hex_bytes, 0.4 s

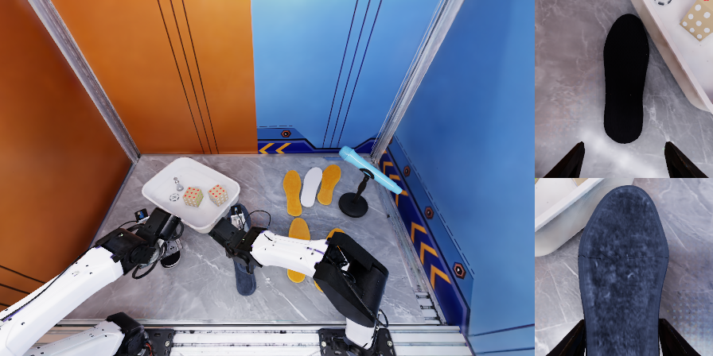R -90 719 344, -13 82 56, 97 -1 24, 61. L -330 670 297, -27 86 44, 86 0 51, 76. Camera 788, 0 76 65, 100 1 0

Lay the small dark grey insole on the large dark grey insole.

65170B7E78198097D8C7E8008008008008008002B3
